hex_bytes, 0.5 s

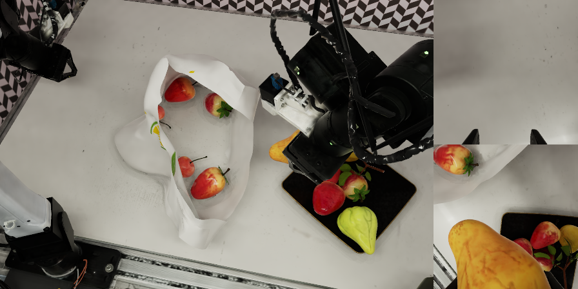R 134 483 294, -14 94 30, 67 -13 73, 56. L -326 565 550, 18 87 45, 93 0 -37, 39. Camera 690, -1 84 54, 100 1 0

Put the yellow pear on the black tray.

5709A378E8667898BA7267A38F58247FC801805909
